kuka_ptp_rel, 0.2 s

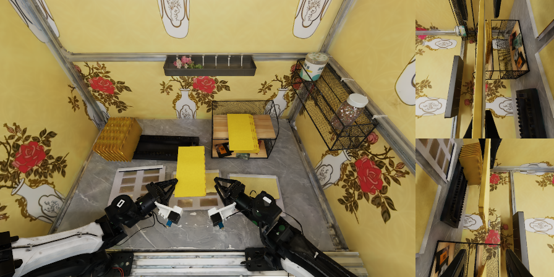R joints 39 31 9 18 -7 -89, 209 -112 201, 69 72 -8, 7 5 100, 43. L joints -52 63 12 50 -3 90, 222 44 197, 67 -75 -3, -2 2 -100, 4. Camera -76 -70 799, 64 -1 -77, -3 -100 -1

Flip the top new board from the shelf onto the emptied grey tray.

R: PTP_REL {A1 -0.72, A2 9.02, A3 -1.65, A4 10.90, A5 -1.01, A6 0.59}
R: GRIP(44.4)
L: PTP_REL {A1 0.00, A2 0.00, A3 0.00, A4 0.10, A5 0.00, A6 0.05}
L: GRIP(0.0)
